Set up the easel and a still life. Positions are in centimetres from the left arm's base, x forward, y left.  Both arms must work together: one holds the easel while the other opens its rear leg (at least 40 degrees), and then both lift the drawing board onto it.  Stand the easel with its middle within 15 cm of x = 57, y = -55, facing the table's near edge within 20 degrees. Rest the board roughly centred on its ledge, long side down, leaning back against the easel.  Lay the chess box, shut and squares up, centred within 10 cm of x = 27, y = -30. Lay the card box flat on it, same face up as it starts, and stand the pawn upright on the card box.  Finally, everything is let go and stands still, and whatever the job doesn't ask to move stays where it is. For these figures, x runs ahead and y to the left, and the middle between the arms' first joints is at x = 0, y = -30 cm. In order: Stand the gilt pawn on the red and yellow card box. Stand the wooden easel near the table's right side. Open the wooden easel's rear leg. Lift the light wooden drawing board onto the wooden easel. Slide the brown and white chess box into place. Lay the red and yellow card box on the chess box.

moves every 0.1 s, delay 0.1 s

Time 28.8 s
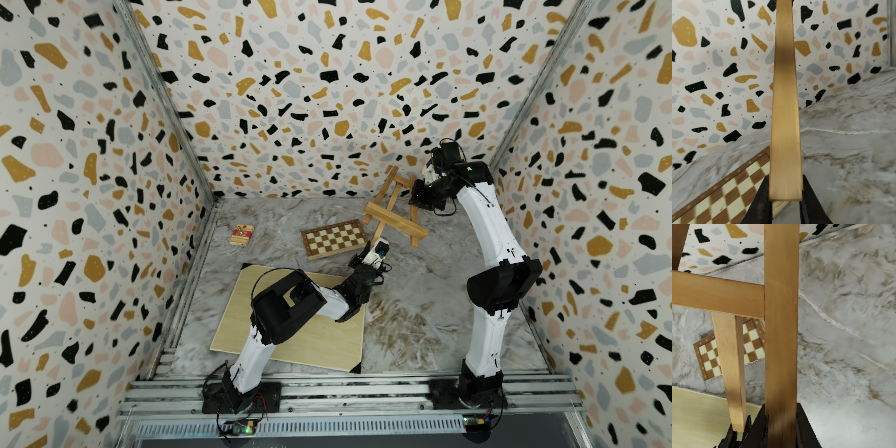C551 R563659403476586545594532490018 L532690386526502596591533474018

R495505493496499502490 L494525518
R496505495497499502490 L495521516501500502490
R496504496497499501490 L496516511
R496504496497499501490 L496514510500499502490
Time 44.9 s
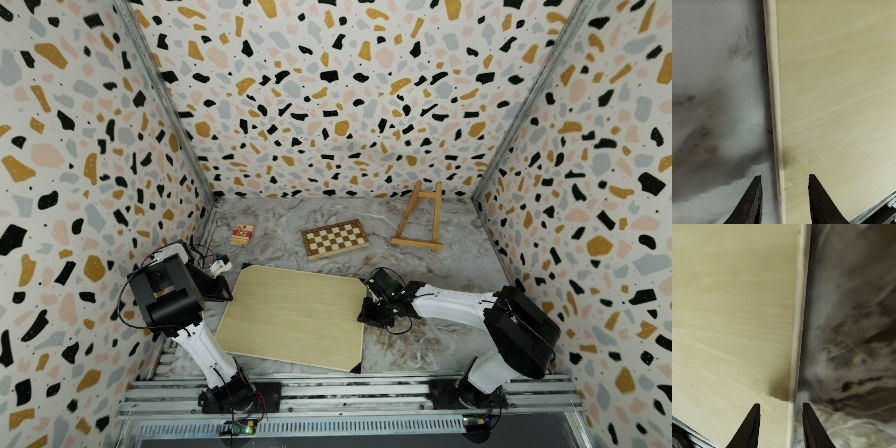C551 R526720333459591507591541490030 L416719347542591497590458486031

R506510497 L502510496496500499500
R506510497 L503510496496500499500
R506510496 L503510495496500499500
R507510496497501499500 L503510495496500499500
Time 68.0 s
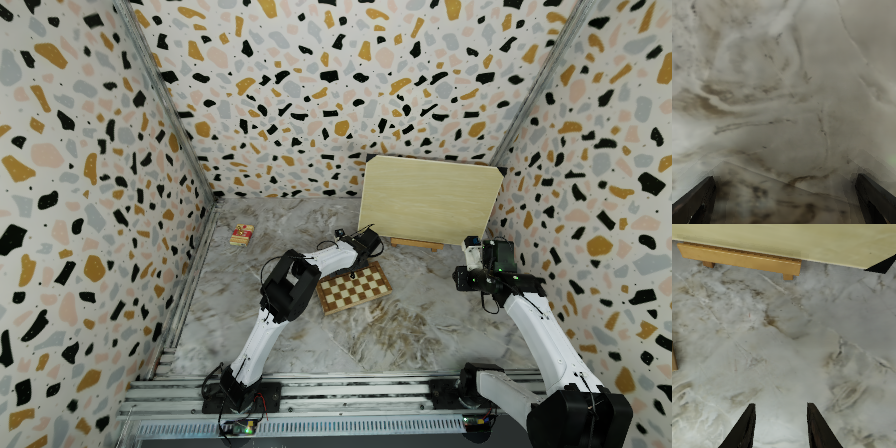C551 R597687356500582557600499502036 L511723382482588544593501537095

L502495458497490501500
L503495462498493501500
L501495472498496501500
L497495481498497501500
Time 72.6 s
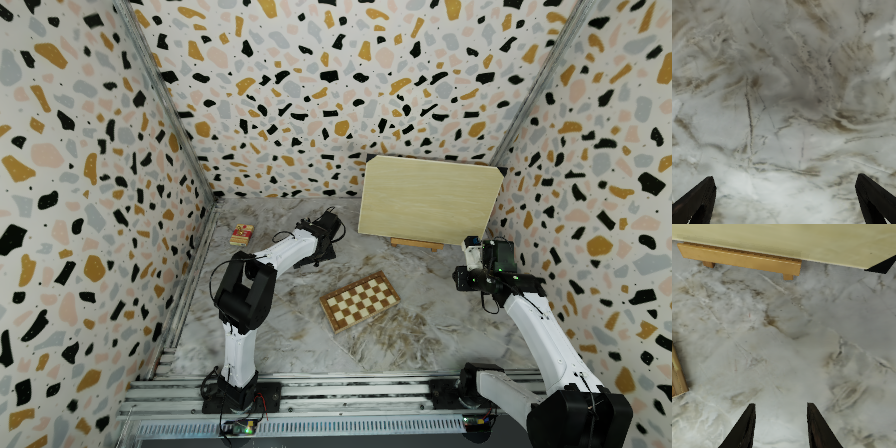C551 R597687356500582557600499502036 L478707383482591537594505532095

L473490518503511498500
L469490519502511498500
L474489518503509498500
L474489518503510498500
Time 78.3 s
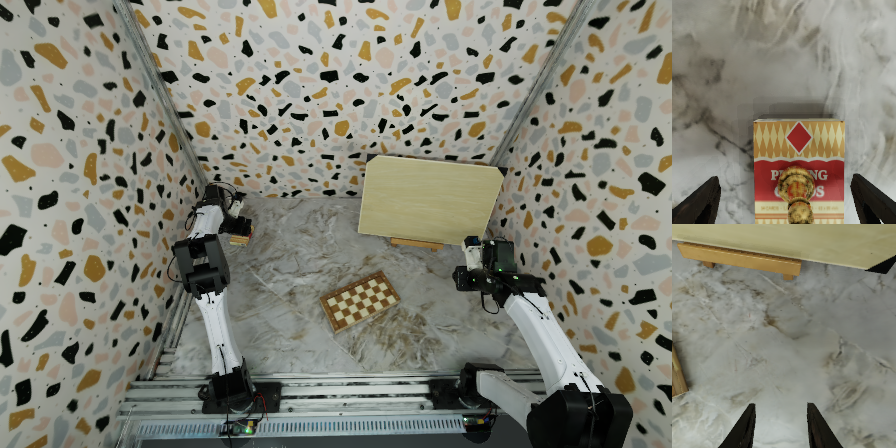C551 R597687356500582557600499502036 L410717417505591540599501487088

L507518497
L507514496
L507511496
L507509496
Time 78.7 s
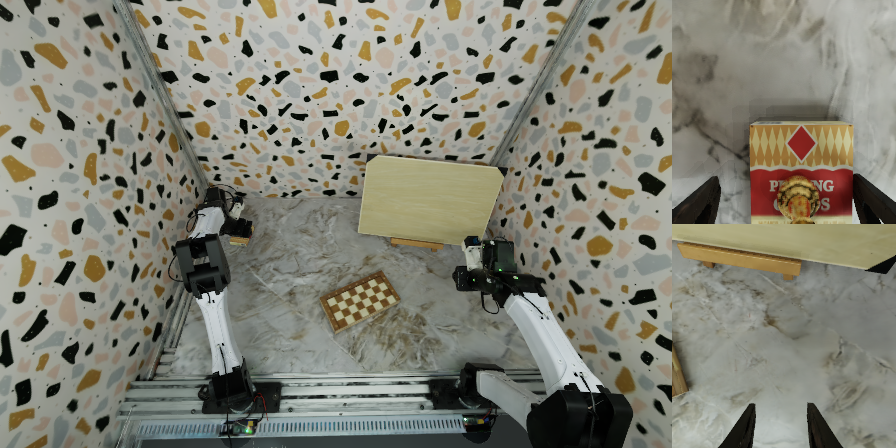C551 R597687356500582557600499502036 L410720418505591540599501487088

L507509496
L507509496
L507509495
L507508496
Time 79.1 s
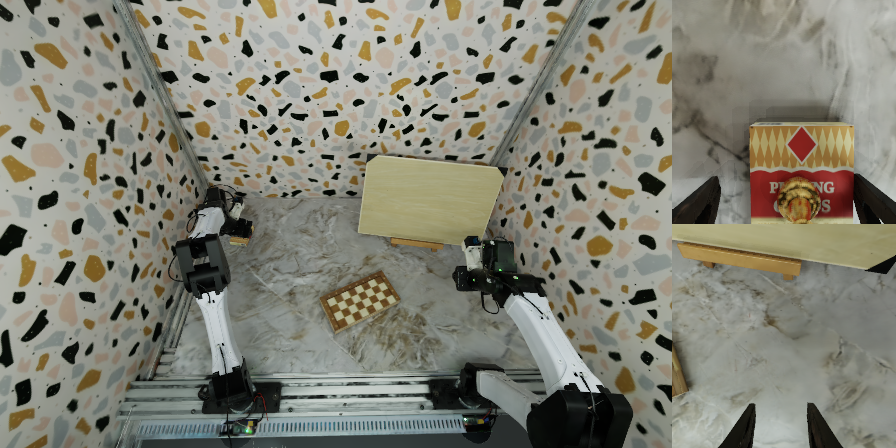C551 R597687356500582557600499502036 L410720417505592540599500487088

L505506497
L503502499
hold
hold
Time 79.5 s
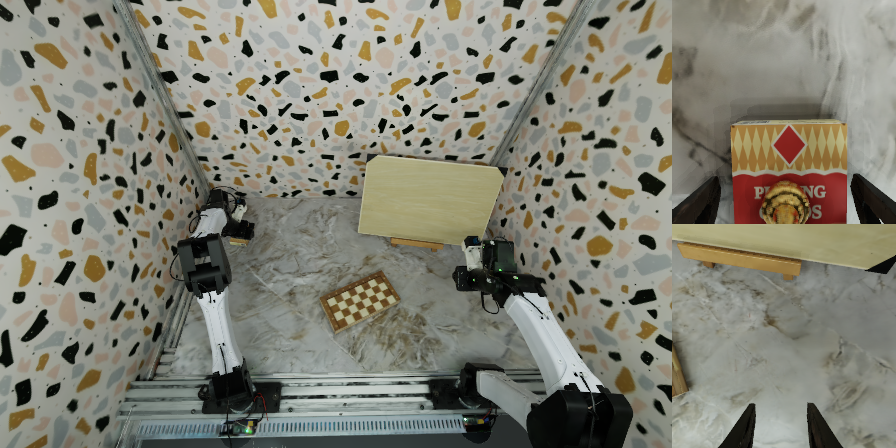C551 R597687356500582557600499502036 L411722417506592538599500486088

hold
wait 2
L499499500500499500467
L499499500500499500467
L499499500500499500483
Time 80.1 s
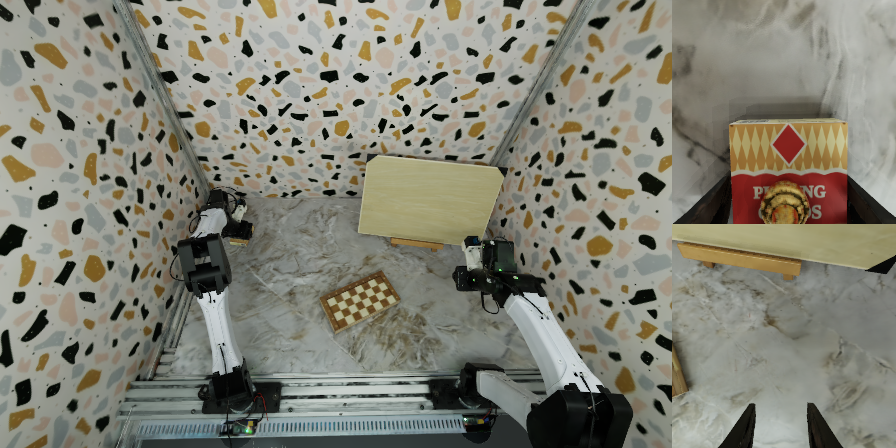C551 R597687356500582557600499502036 L412722417506592538599500486065

L499499500500499500491
L499499500500499500491
L499499500500500500491
L499482500
L499465500
L502450498
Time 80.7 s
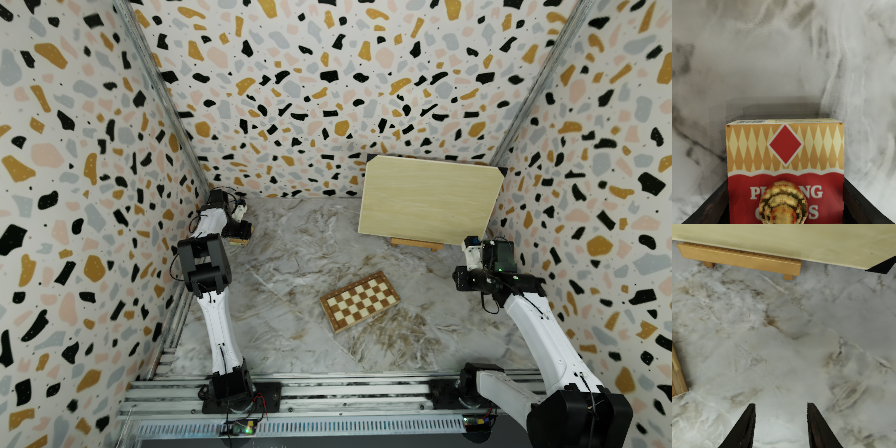C551 R597687356500582557600499502036 L412721416506593536599499486066

L505440499
L518452489501504501490
L531460481501508501490
L533466480502509501490
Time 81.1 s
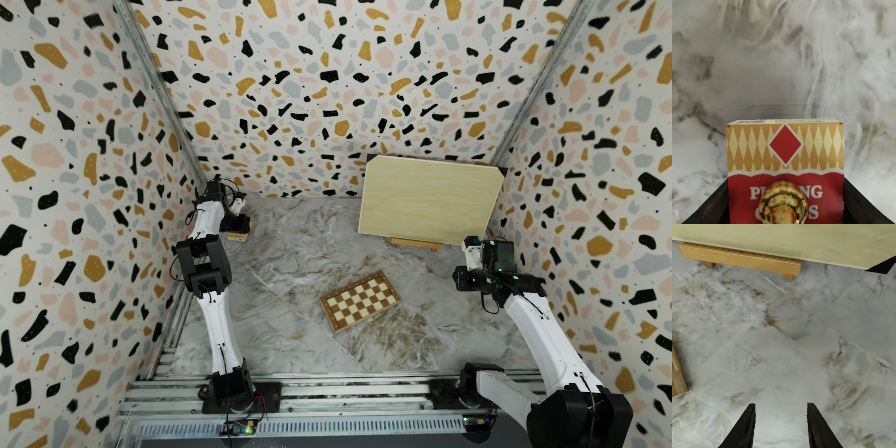C551 R597687356500582557600499502036 L415712414508594534599498485066

L535469481504510501490
L534472483506511502490
L529475486507510502490
L532474489508511501490
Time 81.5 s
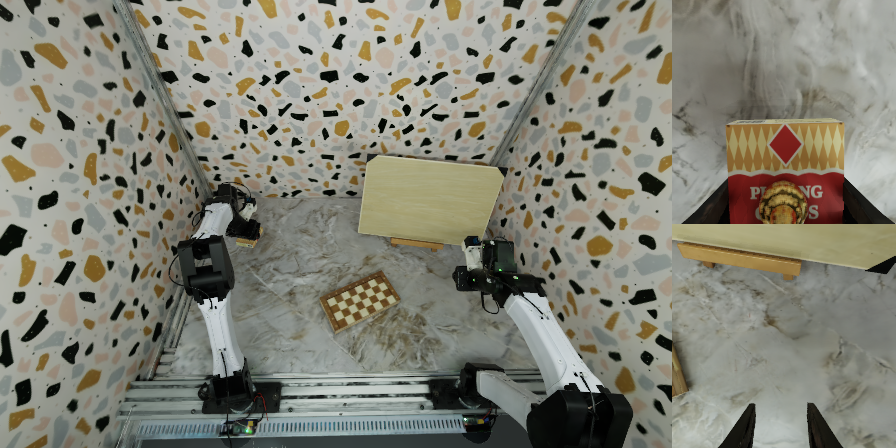C551 R597687356500582557600499502036 L427711404511595529597496476066

L534473491510511501490
L531474492509510501490
L533474490509511500490
L535474491510511500490
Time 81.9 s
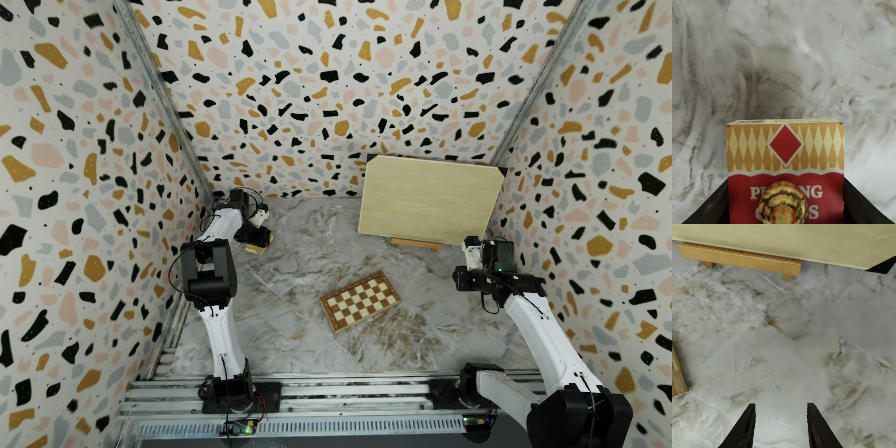C551 R597687356500582557600499502036 L437710399513595529594497467066

L531476490509510500490
L534476489508511500490
L535476489509511500490
L531478490508510499490
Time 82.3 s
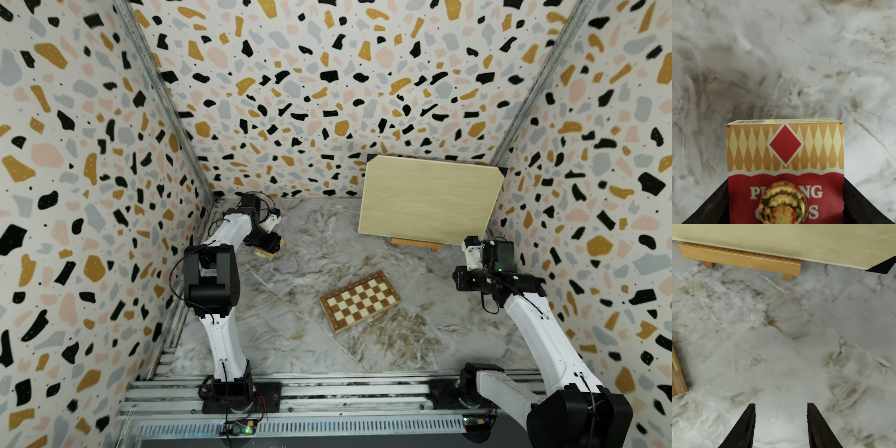C551 R597687356500582557600499502036 L447709393516594529591497458066

L534479488508511499490
L535478488508511499490
L532480489507510499490
L534479487507510499490
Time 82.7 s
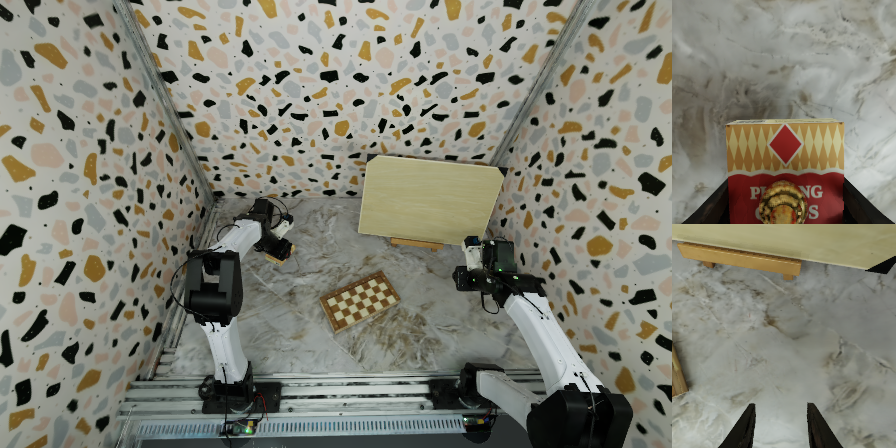C551 R597687356500582557600499502036 L458709386519594527586497449066

L535480487508510499490
L531481487507509499490
L534481486507510499490
L535481487507509498490
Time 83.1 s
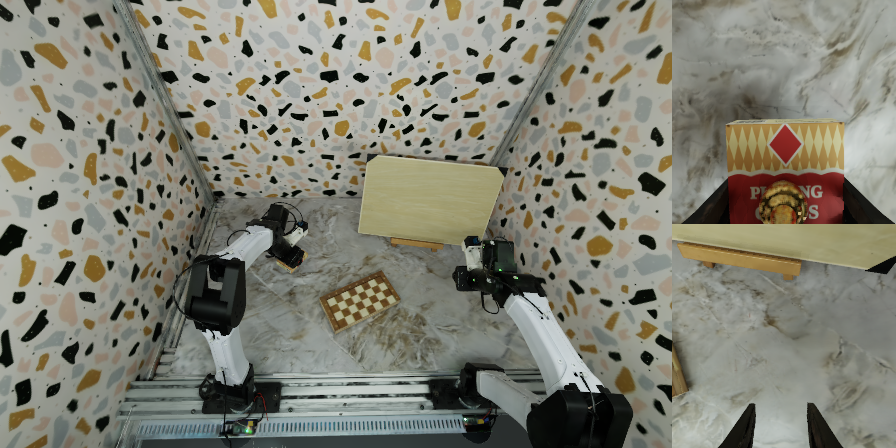C551 R597687356500582557600499502036 L469708381522594525580497440066

L531482488506508498490
L533482486506508498490
L534482486506508498490
L530483486506507499490
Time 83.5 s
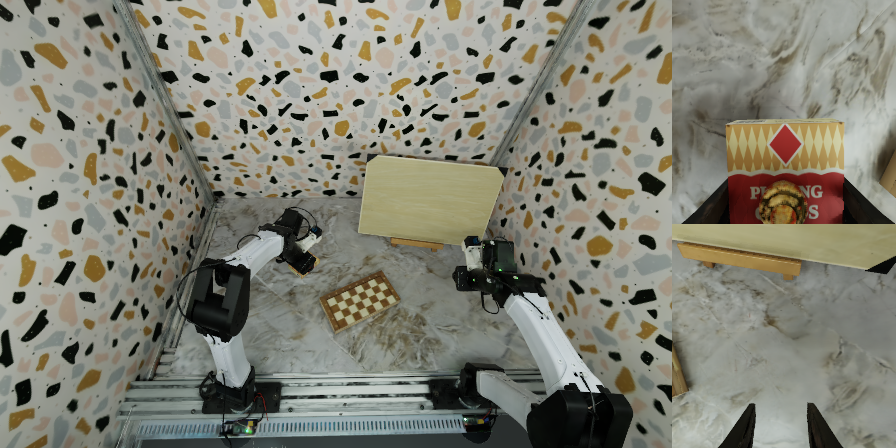C551 R597687356500582557600499502036 L480708374525594523574497433066

L532483486506508499490
L533483486507508498490
L529484488507507498490
L531484486506507498490
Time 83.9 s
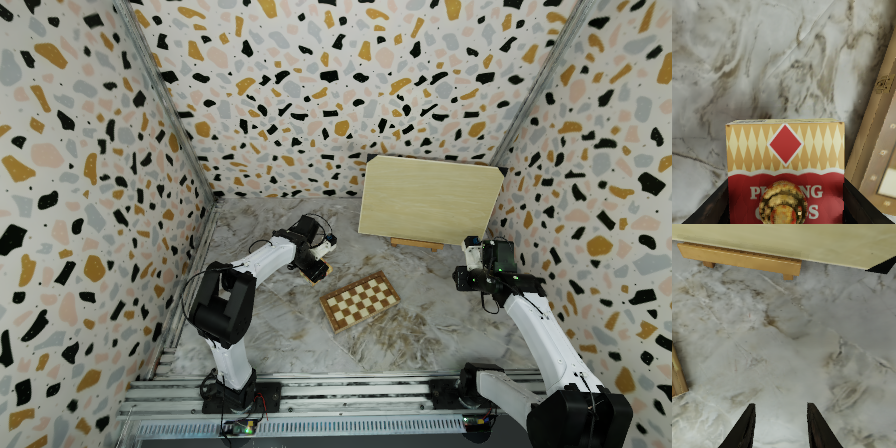C551 R597687356500582557600499502036 L491708367528594520566497425066

L533483486506507498490
L530483489506506498490
L532483487506507498490
L533483487506507498490
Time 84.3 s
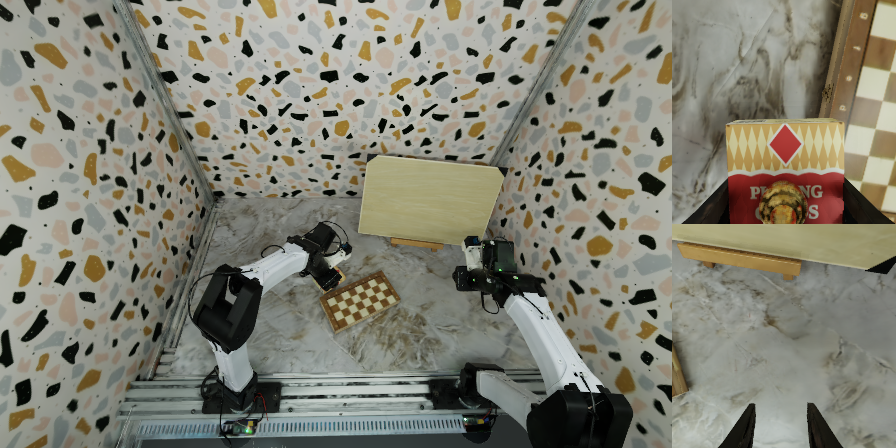C551 R597687356500582557600499502036 L501708361529594518560496420066

L531483489506507498490
L534483488506507497490
L536483489506507497490
L534483493506506497490
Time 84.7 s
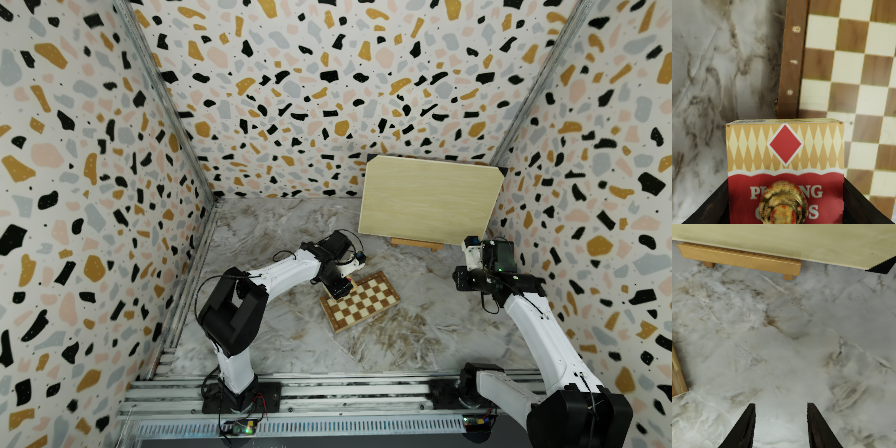C551 R597687356500582557600499502036 L510708354531594515552497415066

L535488494506507497490
L531494495505506497490
L528499495505505498490
L521502500505503498490
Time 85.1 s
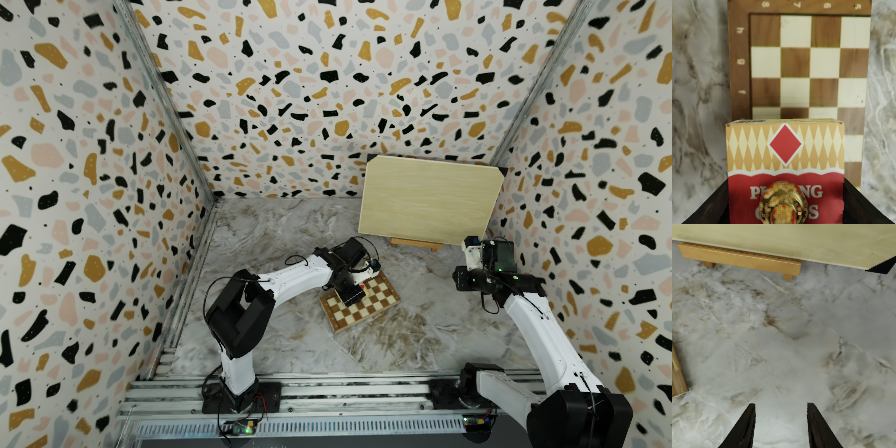C551 R597687356500582557600499502036 L519708348532594513545497410066

L514503506505501497490
L508504510505499497490
L505505509504499498490
L503506507504499498490
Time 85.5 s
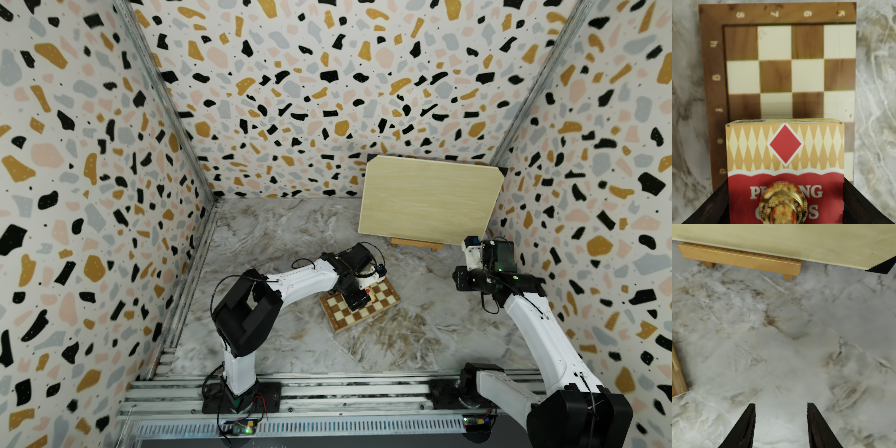C551 R597687356500582557600499502036 L522711348534593514543498410066

L503505507504500498490
L503504507504500498490
L504504507504500499490
L504503508504500499490
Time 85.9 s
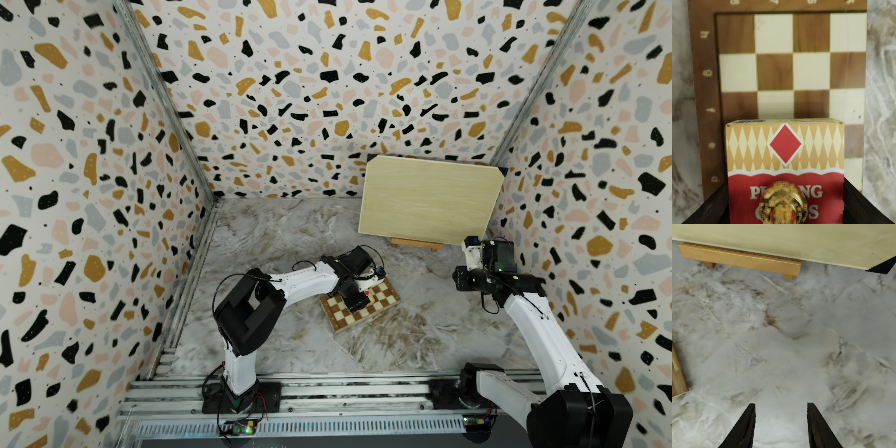C551 R597687356500582557600499502036 L522714348534593514543498410066

L503501507503500499490
L502499506503500499490
L501499505
L501499505
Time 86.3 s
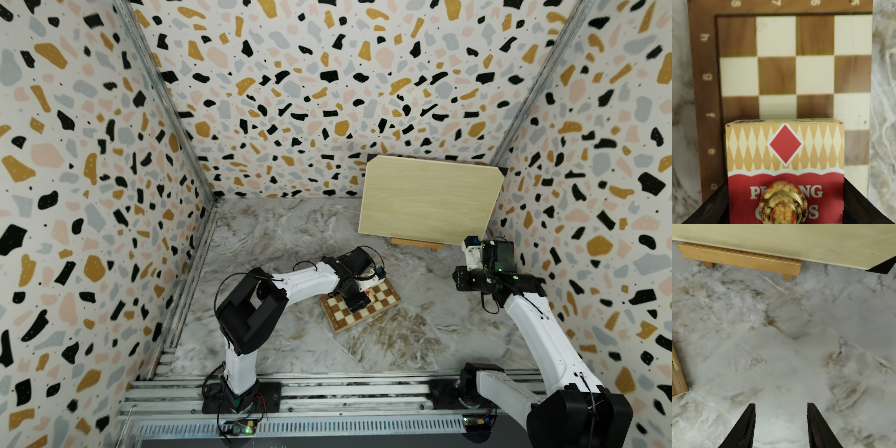C551 R597687356500582557600499502036 L522715349534593515544499410066

L501499504
L501499504
L501499504
L500498503
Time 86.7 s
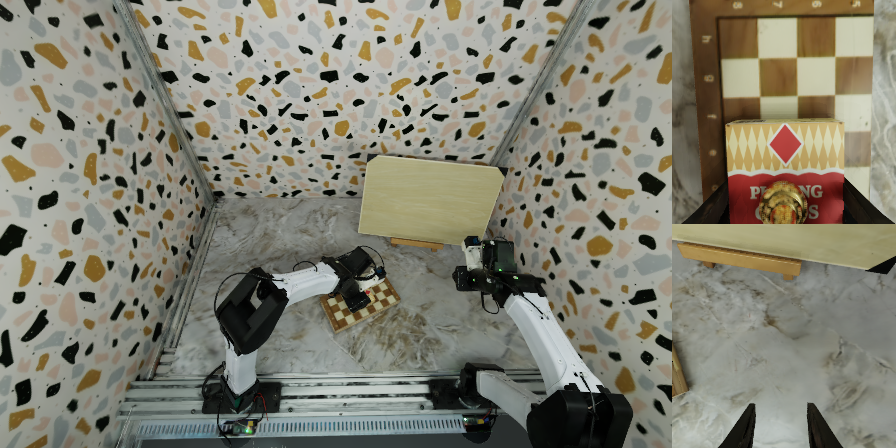C551 R597687356500582557600499502036 L523715349534593516544499410066

L500498502
L500498502
hold
hold
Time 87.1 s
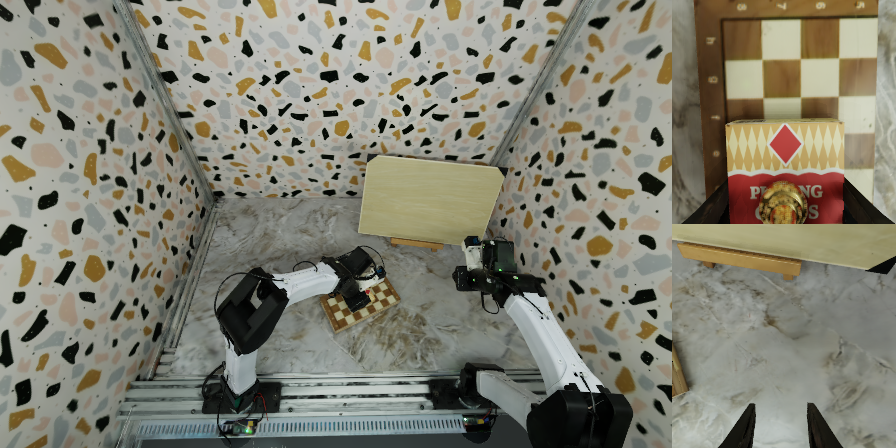C551 R597687356500582557600499502036 L523715350534593517544500410066

hold
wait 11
L501499500500500499524
L501499500500500499524
L501499500500500500516
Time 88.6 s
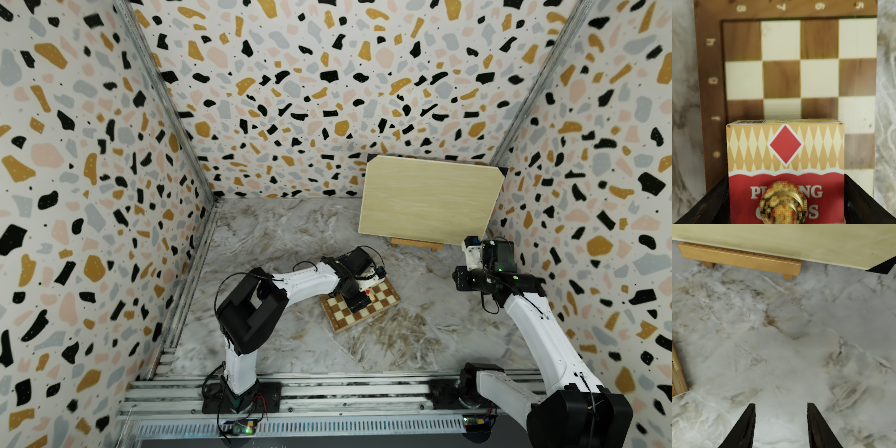C551 R597687356500582557600499502036 L523715350535592517543500410088

hold
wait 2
L498479499
L497458498
L496440498
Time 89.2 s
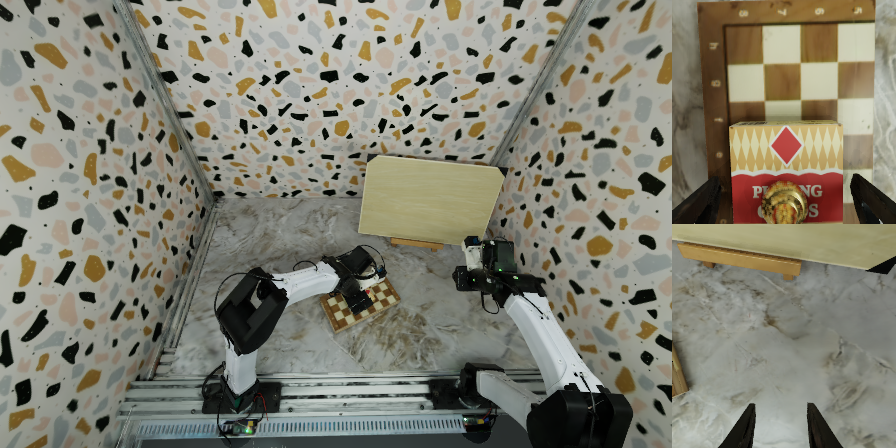C551 R597687356500582557600499502036 L523711350534592517543500410088

L494431496
L479444493499495501500
L465462490497491503500
L451484489496486504500
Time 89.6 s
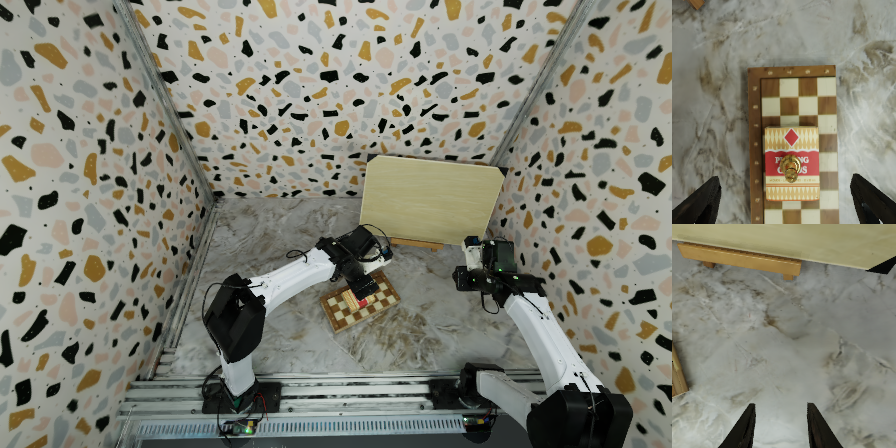C551 R597687356500582557600499502036 L523688351539589522545502411088

L446495494496482503500
L453505495497483503500
L455506497498482502500
L459505498499483501500
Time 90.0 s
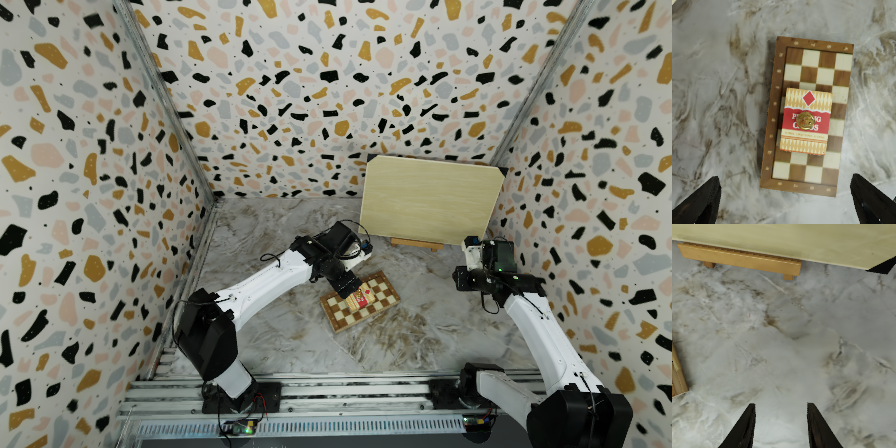C551 R597687356500582557600499502036 L509685350535590527558501419088

L461503500500484501500
L473502502500488500500
L478503501500490500500
L480506500499491501500
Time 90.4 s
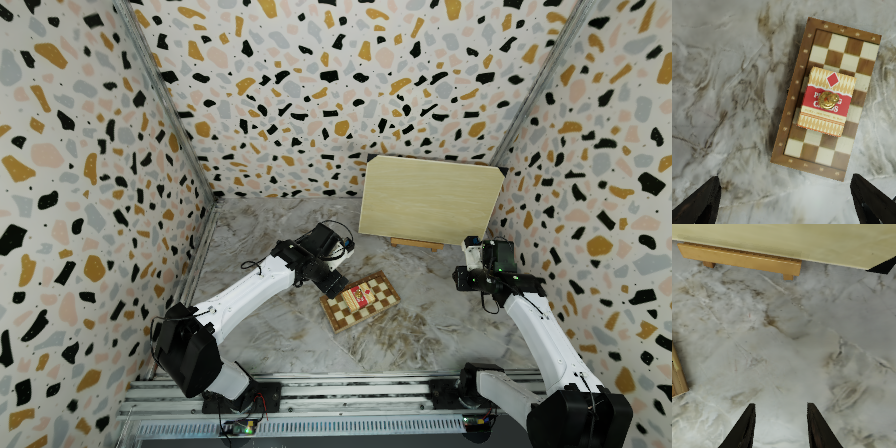C551 R597687356500582557600499502036 L500684350533589531568501427088

L479506500500491501500
L481503501500491501500
L483504500500492501500
L485504500500493501500
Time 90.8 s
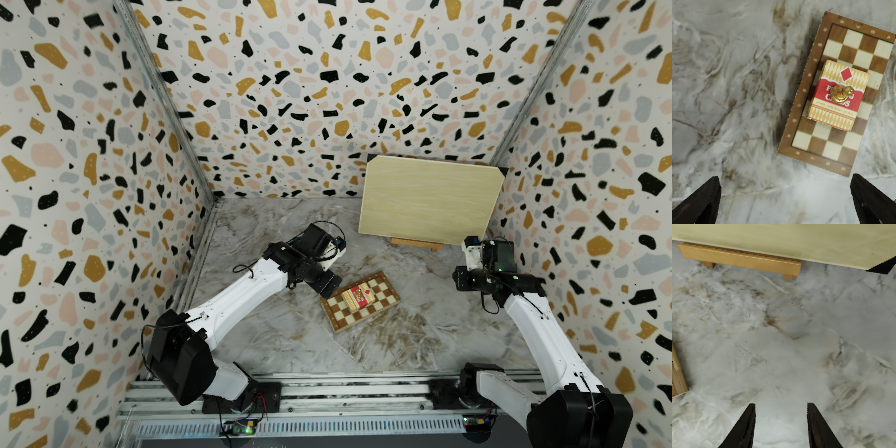C551 R597687356500582557600499502036 L495683350531589534573501432088

L485506499500494501500
L485506499500494501500
L486505500500494501500
L490505500500495501500
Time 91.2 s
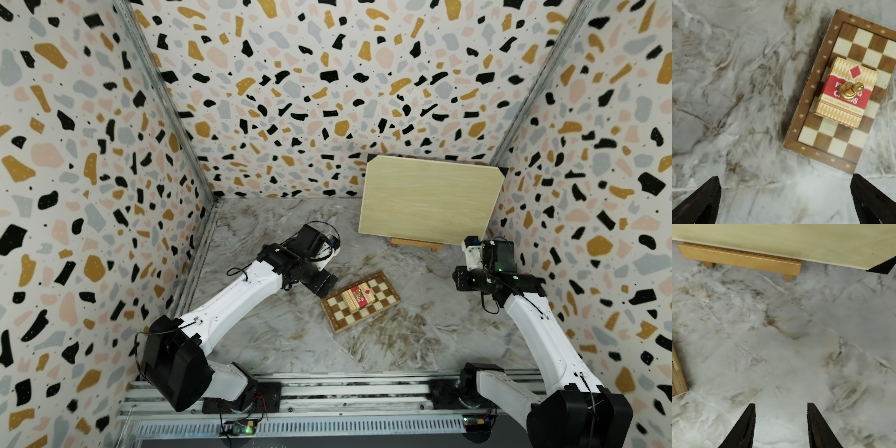C551 R597687356500582557600499502036 L492683350530589535576501435088

L493505500500496501500
L494506500499497501500
L495506500499497501500
L495506500499497501500
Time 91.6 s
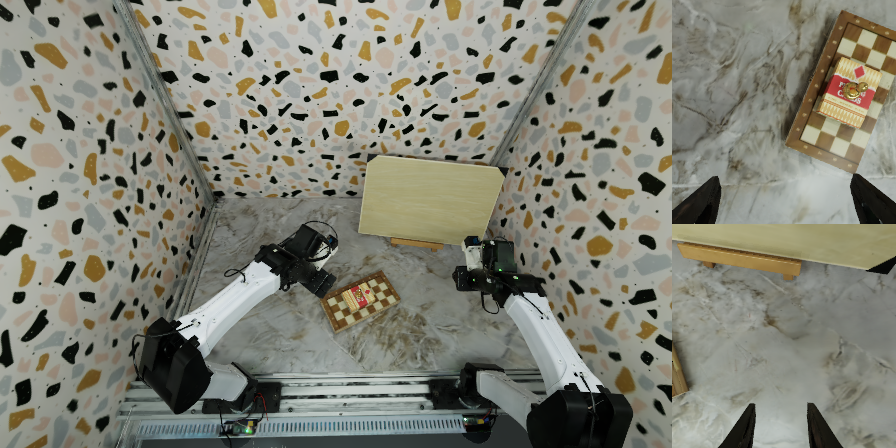C551 R597687356500582557600499502036 L491683350529589536577501436088

L495506499
L496505500
L497503500
hold
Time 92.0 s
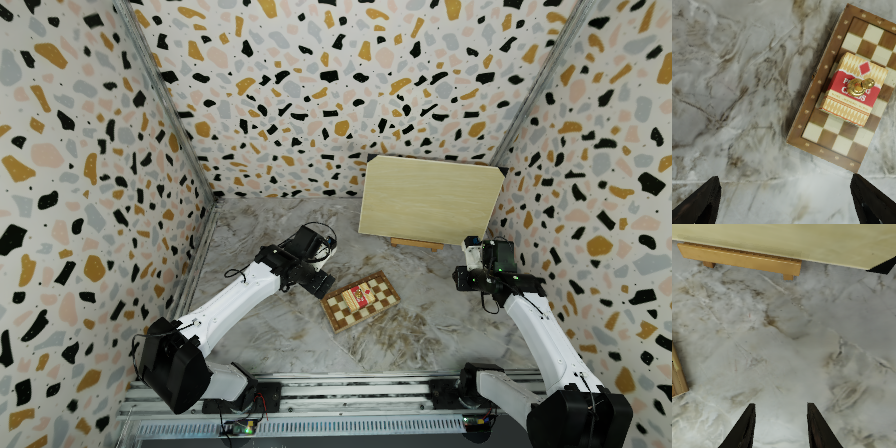C551 R597687356500582557600499502036 L490685350528589535578501437088

hold
hold
hold
hold
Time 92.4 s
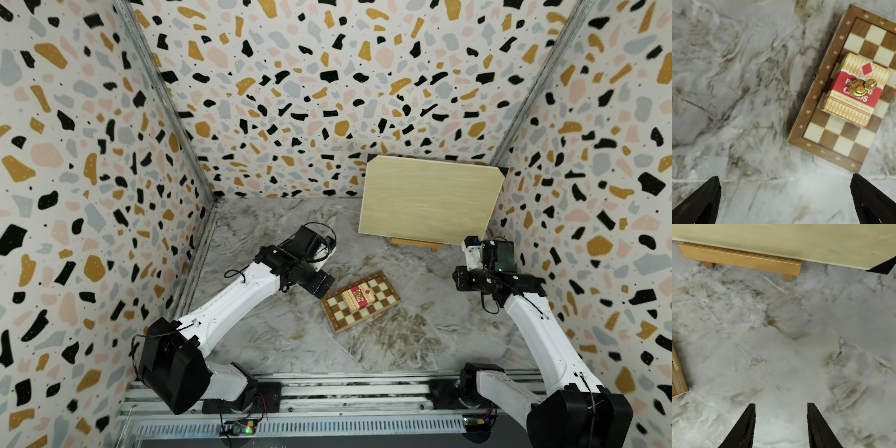C551 R597687356500582557600499502036 L490685350528589536578501438088

hold
hold
hold
hold
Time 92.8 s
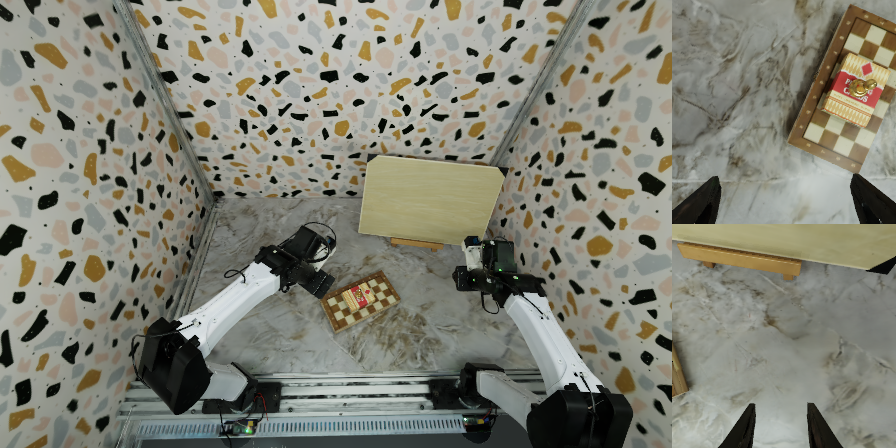C551 R597687356500582557600499502036 L490685350528589536578501438088

hold
hold
hold
hold
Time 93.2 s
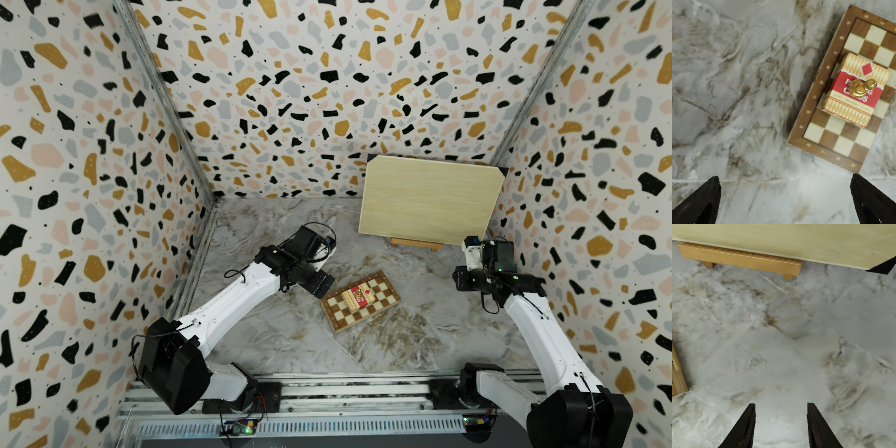C551 R597687356500582557600499502036 L490685350528589536578501438088

hold
hold
hold
hold
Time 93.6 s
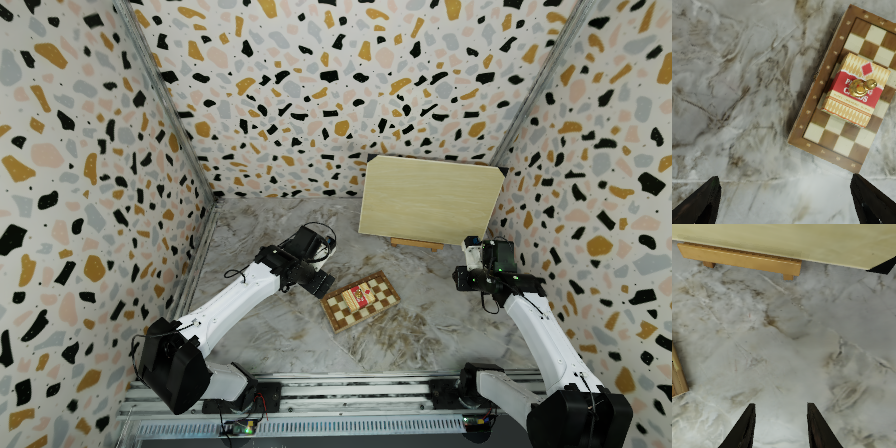C551 R597687356500582557600499502036 L490685350528589536578501438088

done
